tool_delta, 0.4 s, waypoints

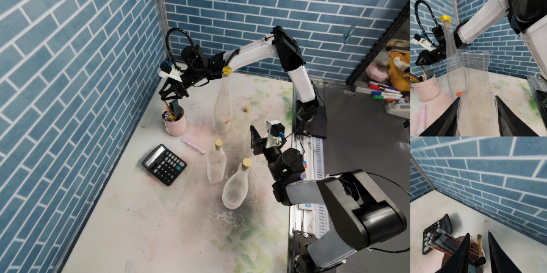R -164 609 576, -85 37 -36, -36 9 93, 31. L 198 610 423, -27 -5 96, 96 1 27, 55. Camera 795, 0 85 53, 100 0 0

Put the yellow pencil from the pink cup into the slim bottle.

R498501506499499501489 L471499496501488500459
